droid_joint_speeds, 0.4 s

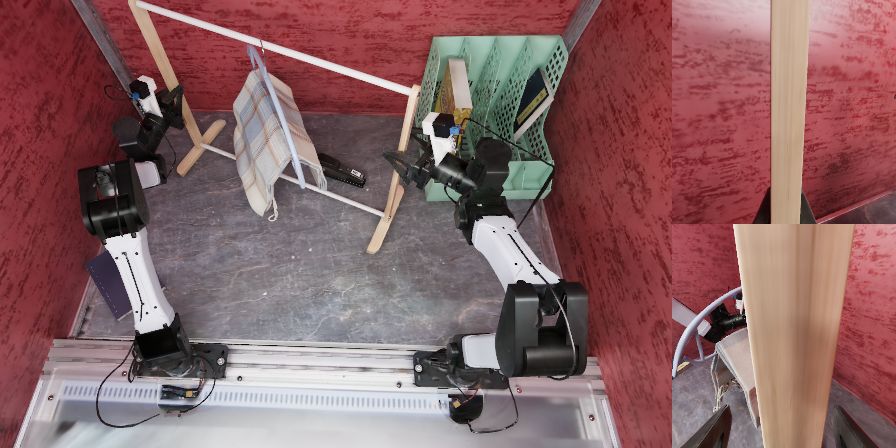R joints 4 79 48 32 -54 1, 377 -147 323, 55 84 0, 84 -55 0, 68. L joints 17 137 86 68 37 -13, 616 384 225, 90 -37 23, -38 -92 2, 13. Camera -146 -41 941, 48 2 -88, 4 -100 0

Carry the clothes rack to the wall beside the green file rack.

[0.36, -0.28, -0.19, -0.12, 1.06, -0.02, 0.24, 0.00, 0.00, -0.01, 0.00, 0.00, 0.00, 0.93]
